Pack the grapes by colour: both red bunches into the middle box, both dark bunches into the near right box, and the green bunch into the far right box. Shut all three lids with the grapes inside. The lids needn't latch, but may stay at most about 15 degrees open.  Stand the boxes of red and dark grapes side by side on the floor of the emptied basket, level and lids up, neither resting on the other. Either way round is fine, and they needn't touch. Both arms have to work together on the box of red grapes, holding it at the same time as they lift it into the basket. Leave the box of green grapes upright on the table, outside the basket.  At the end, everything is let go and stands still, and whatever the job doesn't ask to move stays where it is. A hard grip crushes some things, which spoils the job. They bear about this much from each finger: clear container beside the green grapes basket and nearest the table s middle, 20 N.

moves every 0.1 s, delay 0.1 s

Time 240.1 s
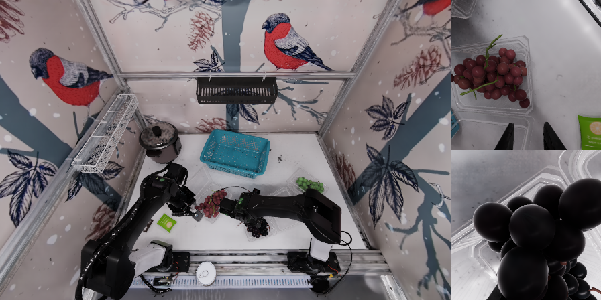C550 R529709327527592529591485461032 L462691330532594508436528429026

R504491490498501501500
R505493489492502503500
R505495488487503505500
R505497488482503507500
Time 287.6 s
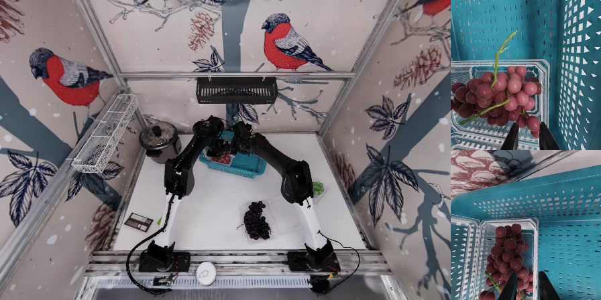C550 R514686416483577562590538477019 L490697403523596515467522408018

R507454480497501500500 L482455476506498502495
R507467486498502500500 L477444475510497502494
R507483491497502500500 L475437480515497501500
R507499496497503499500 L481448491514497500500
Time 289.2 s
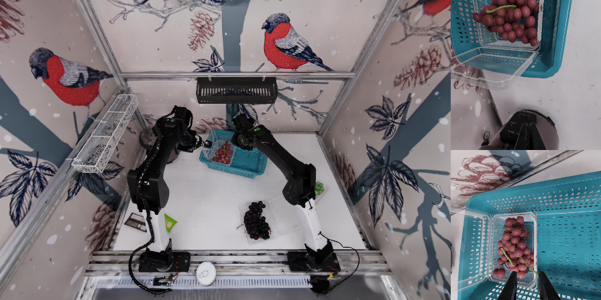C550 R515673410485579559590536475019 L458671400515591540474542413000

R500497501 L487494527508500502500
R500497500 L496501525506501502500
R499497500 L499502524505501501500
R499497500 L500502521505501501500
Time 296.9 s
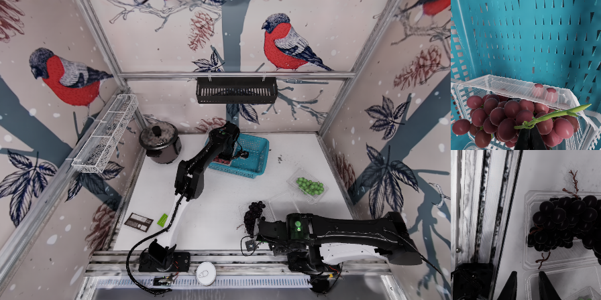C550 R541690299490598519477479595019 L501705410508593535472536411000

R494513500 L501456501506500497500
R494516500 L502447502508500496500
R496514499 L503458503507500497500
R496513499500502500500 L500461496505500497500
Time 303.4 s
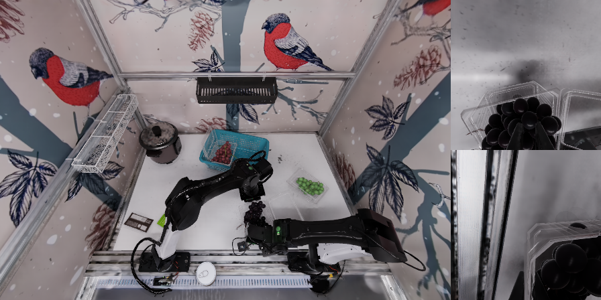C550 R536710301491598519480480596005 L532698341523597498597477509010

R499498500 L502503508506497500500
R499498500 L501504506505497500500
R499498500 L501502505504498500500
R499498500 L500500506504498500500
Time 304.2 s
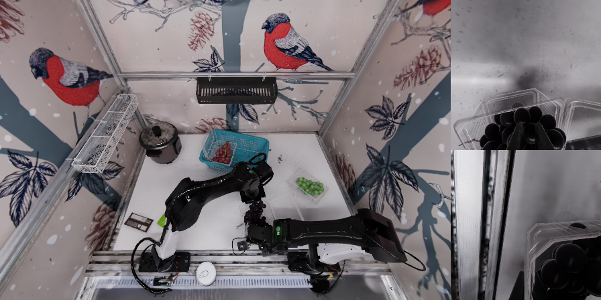C550 R536710301491598519482480596005 L533701341524597501596476512010

R499498500 L499497496503499501500
L499496494503499500500
L499497492
L499497492
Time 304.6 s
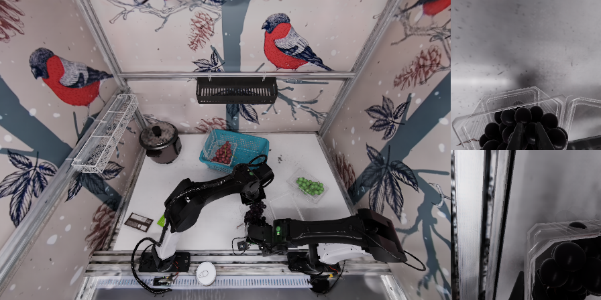C550 R536710301491598519482480596005 L533701340524597503596476511010

L500500492
L499503492
L498506492
L497508492
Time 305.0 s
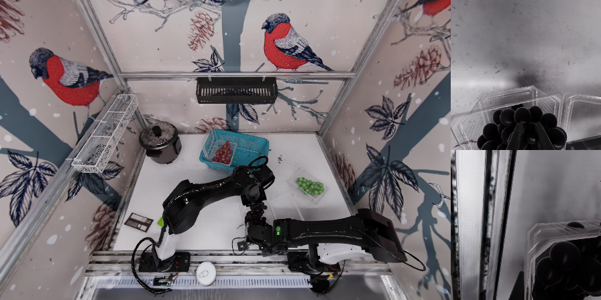C550 R536710301491598518482480596005 L534701339526597506596474511010

L497510491
L496511490499500503500
L496512490498500503500
R498500501 L496513490498501503500
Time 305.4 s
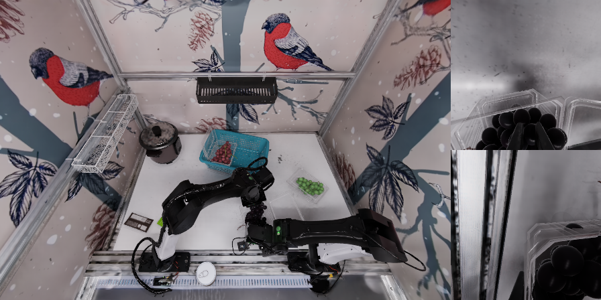C550 R536709301491598518482481596005 L534703339526596508596473512010

R498500501 L496513490497501503500
L496514490497501504500
R499500501 L496512489497501504500
R499500502 L496511489497501504500
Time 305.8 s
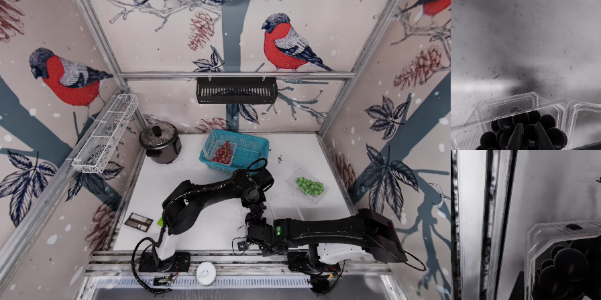C550 R536709301491598518482481596005 L534704339527596508595472512010

R499500502 L495511489497501504500
R498500501 L495510489496501504500
L495510489496501504500
L495509489496501504500
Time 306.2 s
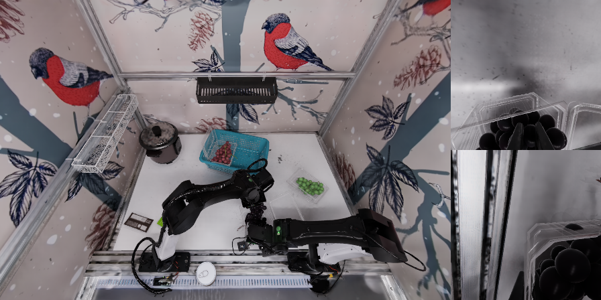C550 R536709301491598518482481596005 L535705339527596509595472512010

R499500502 L495509489496501504500
R499500502 L494509490496501504500
L494508491497501504500
L494508492497501504500
L495507493497501504500
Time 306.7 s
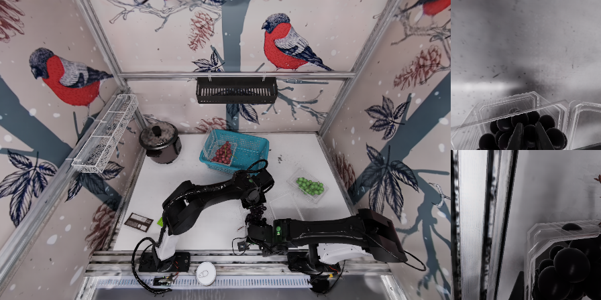C550 R536709301491598518481481596005 L535705339526596509595473512010

L495506494497501503500
L496506495497501503500
L498505496
L499503498
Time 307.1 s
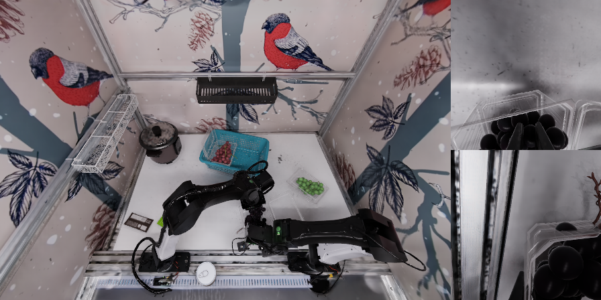C550 R535709301490598518481480596005 L533706337524597507596475512010

hold
L501499499
L502498499
R502500501 L503498500
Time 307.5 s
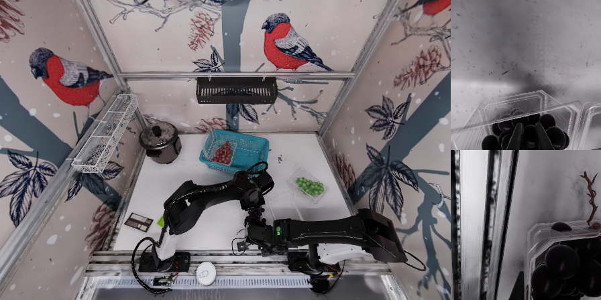C550 R535709301490598518481480596005 L532707337522597506597477512010

R502500501 L504498500
R502500501 L504498500
R502500501 L504497501
R502500501 L504497501
R502500501 L504497501
R502500501 L504494502
R502500501 L505492503
L506489505
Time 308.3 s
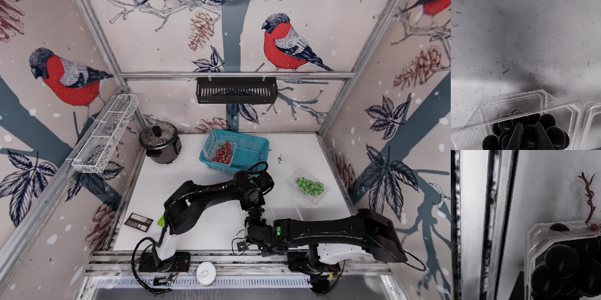C550 R535709301490598518481480596005 L532707336522597505597478512010

L506487506
L507484510502500497500
L507481513503500497500
L506478517504500497500
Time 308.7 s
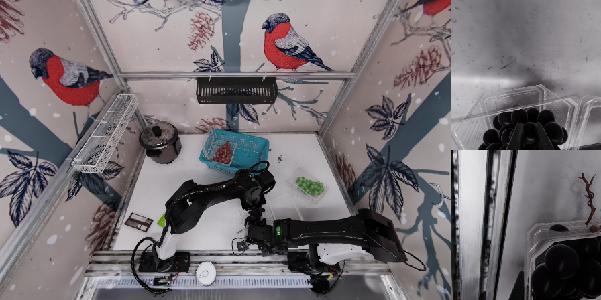C550 R535709301490598519481480596005 L533705336521598502597479512010

L505476521504499497500
R500501497 L500471527506498497500
R499501495 L496466532507498497500
R499501494497499500496 L492460536509497497500
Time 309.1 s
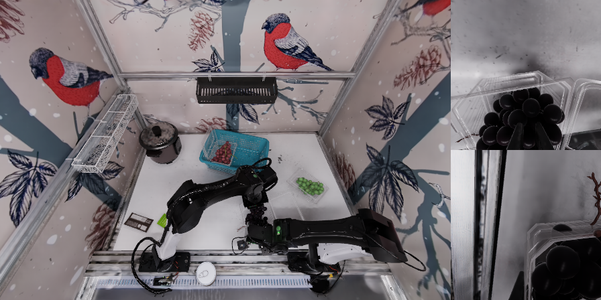C550 R536709303491597522482477596005 L535700334521598497597479511010

R499501494497499500496 L487457542510496498500
R499501494497499500496 L488467539511496498500
R499501494497499500496 L491478534511496499500
R499501495 L493488529511497499500
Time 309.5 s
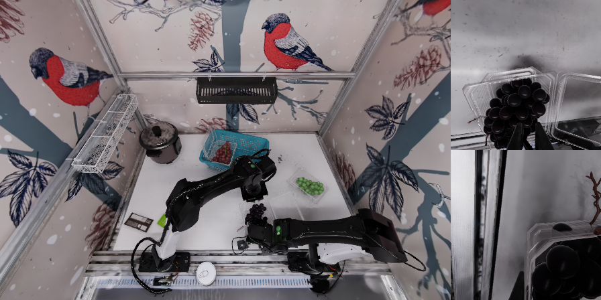C550 R536709302491597521482478596005 L533691337523597495597478511010

R500501496 L497488529512496498500
R500500498 L499488531513496497500
L500488532513496497500
L499488530513496497500
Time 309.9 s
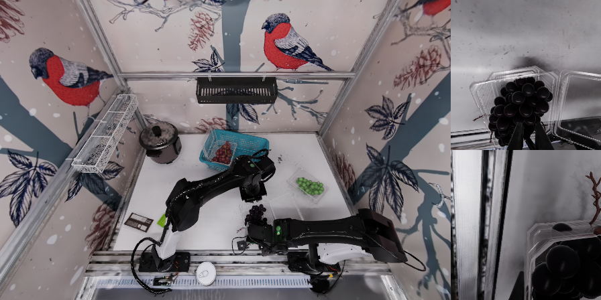C550 R535709302490598519482479596005 L532691337521598493597480511010

L500488526511497498500
L501490518509498498500
L501491510507499499500
L500495504504499500500
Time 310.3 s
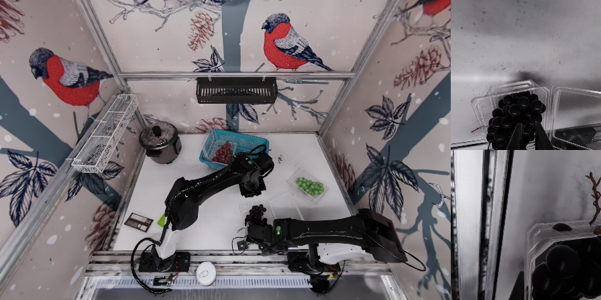C550 R535709302491598519482480596005 L532690343523597502597477512010

L498496501
L499497498
L499498498
L500500497
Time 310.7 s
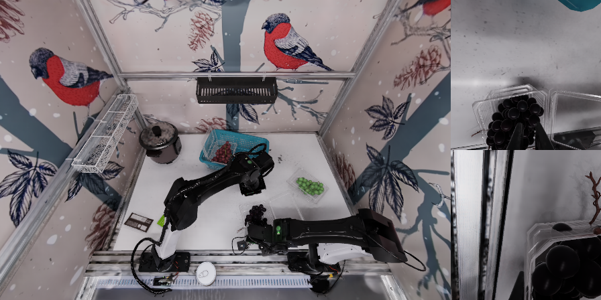C550 R535709302491598519482480596005 L532689345523597505596476512010

L500501497
L500501498
L499501498
hold
L499501498
hold
L506504490498500502500
L512508482497499505500
L517511477496499507500
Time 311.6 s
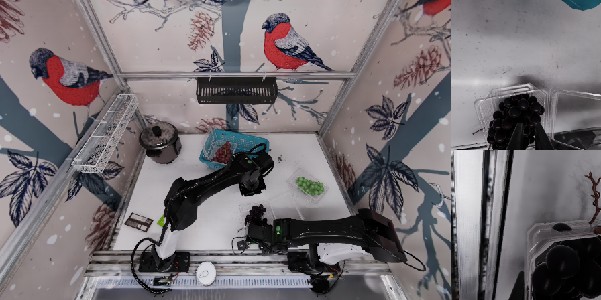C550 R536709302491598519482480596005 L532688344523597505597477512010

L517516477496499509500
L511525482495498510500
L504528487495497511500
L502526491496497509500
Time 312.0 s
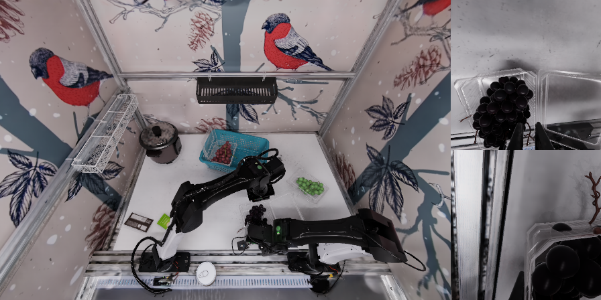C550 R536709302491598519482480596005 L538687336521598502597479512010

L503523493498498508500
L503522493498498507500
L503520496498499506500
L502521497498499505500
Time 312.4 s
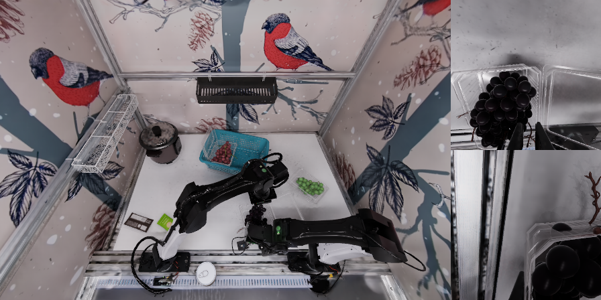C550 R535709302491598519482480596005 L539690334517599501598483514010

L502523498499499505500
L502525498499499505500
L502525498499500505500
L500525498499500505500
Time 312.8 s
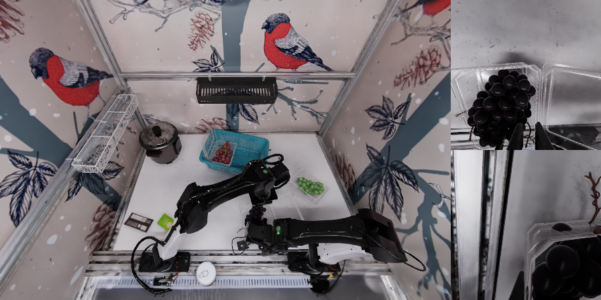C550 R535709302491598519482480596005 L540690333517599501598483514010

L499525499498500505500
L498525499498500506500
L499522499498500505500
L499522499499500505500
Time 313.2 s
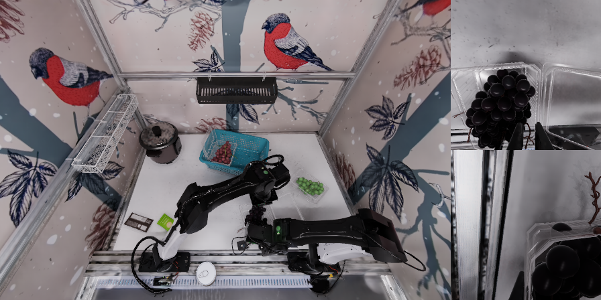C550 R535709302491598519482480596005 L540691333516599501598484514010

L499520499499500505500
L499513499499500503500
L500505500
hold
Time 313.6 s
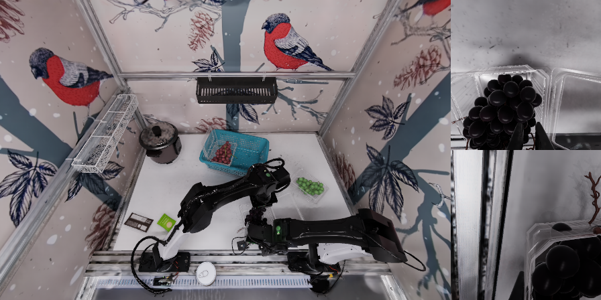C550 R535709302491598519482480596005 L540697333512599500598488514010

hold
hold
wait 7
L498502500
L497504499
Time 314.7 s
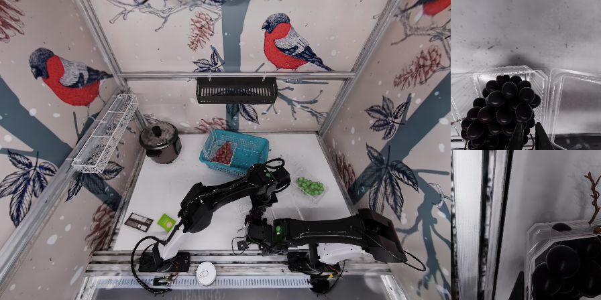C550 R535709302491598519482480596005 L540697333512599500598488514010

L497506499
L500503500
L502500502502500497500
L503499501502500497500
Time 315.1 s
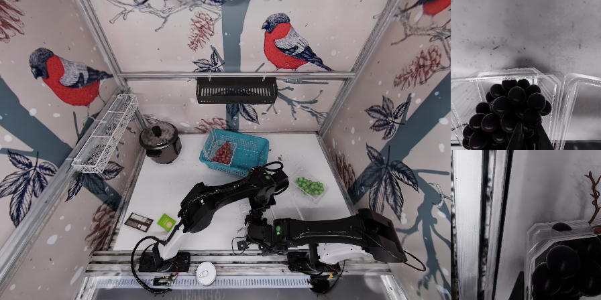C550 R535709302491598519482480596005 L538701332510600499598491515010

L503499501501500497500
L504498501501500496500
L505499501501500496500
L506500501501501496500
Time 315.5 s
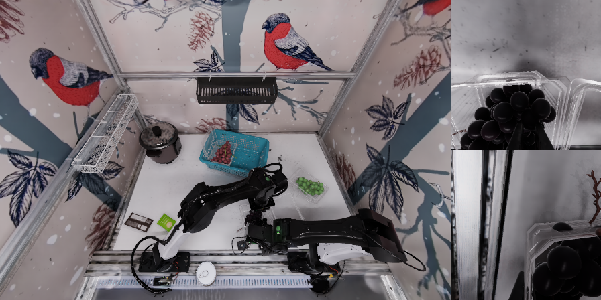C550 R535709302491598519482480596005 L538704332509600499599491515010

L507500501501501496500
L508501501501500496500
L507500501500500497500
L506498501500500497500
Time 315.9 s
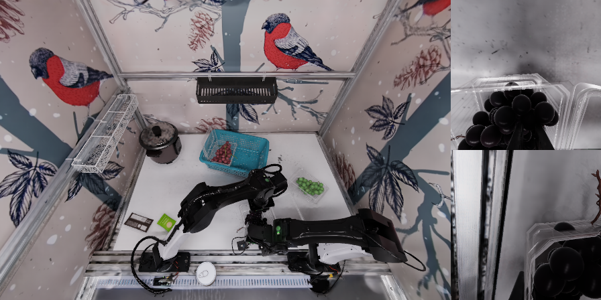C550 R535709302491598519482479596005 L538705332509600500598491515010

L506498501
L506498500
L506498500500501497500
L506498501
L506498501
L505498501
L505498501
L504498501
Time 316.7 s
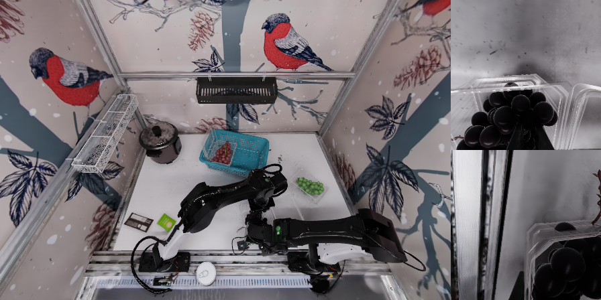C550 R536709302491598519482479596005 L539705333510599500598490515010

L503498500
L502499500
L502499500
hold
